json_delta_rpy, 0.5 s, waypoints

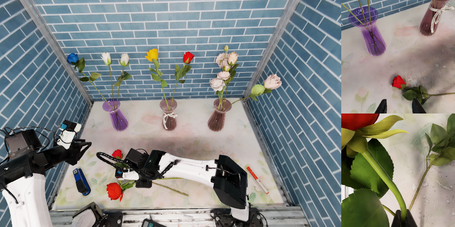R 149 127 109, -1 40 -92, 100 4 0, 4. L 241 321 300, 71 -35 -62, -44 -90 0, 29. Camera -60 -25 846, 63 0 -78, -2 -100 -2

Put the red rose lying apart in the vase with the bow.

{"right": {"position": {"x": 87.4, "y": -19.9, "z": 159.6}, "rotation": {"roll": 26.0, "pitch": -18.1, "yaw": -9.7}, "grip": 0.00}, "left": {"position": {"x": 0.0, "y": 0.0, "z": 0.2}, "rotation": {"roll": 0.0, "pitch": 0.0, "yaw": -0.1}}}
